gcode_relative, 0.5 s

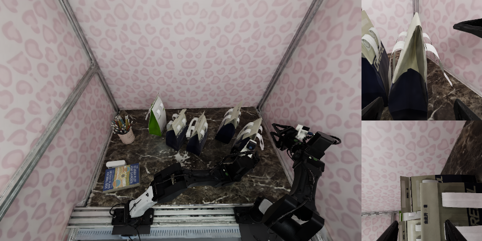R 317 -395 290, 92 33 -23, -16 -22 -96, 52. L 263 -280 205, 79 -59 -18, -60 -80 0, 81. Camera -110 57 893, 64 0 -77, -1 -100 -1

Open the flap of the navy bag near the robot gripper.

T1 G91 G1 X-1.9 Y-4.8 Z3.7 A6.2 B-3.2 C1.1 S53.6
T2 G91 G1 X4.1 Y-2.8 Z2.9 A-0.1 B0.0 C0.2 S80.4
